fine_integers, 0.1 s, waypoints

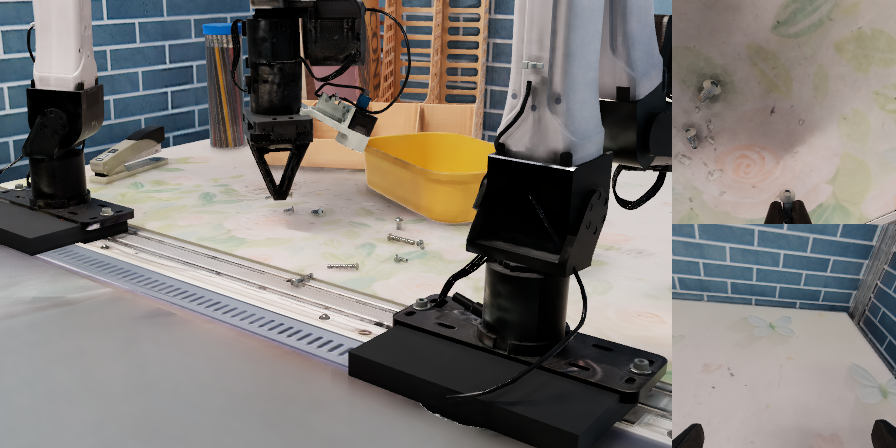R 367 -331 123, 98 -11 -19, -8 -99 15, 94. L 146 81 50, 0 -1 -100, -61 -79 0, 3. Camera -539 -562 296, 74 60 -30, 63 -78 0
36686,-33083,12273,22971,513,18891,9360,14554,8139,5008,29695,-10108,85,330

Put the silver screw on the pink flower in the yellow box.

36692,-33088,12298,22963,507,18900,9360,16201,8085,8613,29741,-10127,74,0
